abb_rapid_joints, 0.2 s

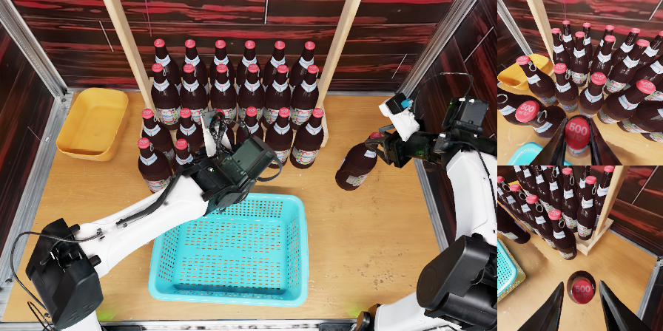R joints -21 96 84 -46 -43 -49, 417 -342 232, 60 50 -63, 65 -76 1, 50. L joints -50 108 92 -38 -54 -51, 396 43 229, 83 27 -48, 32 -95 2, 29. Camera -7 -12 867, 48 -4 -88, -1 -100 3
T_ROB_R: MoveAbsJ [-21.4,95.9,83.6,-45.7,-42.6,-48.9], vmax, fine, tool0;
T_ROB_R: g_MoveTo 50.0;
T_ROB_L: MoveAbsJ [-50.4,108.0,91.7,-38.1,-54.0,-51.0], vmax, fine, tool0;
T_ROB_L: g_MoveTo 28.8;

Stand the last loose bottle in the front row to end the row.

T_ROB_R: MoveAbsJ [-20.8,97.3,83.0,-44.3,-41.5,-48.1], vmax, fine, tool0;
T_ROB_R: g_MoveTo 34.5;
T_ROB_L: MoveAbsJ [-49.7,109.2,90.1,-36.3,-51.9,-50.0], vmax, fine, tool0;
T_ROB_L: g_MoveTo 0.0;
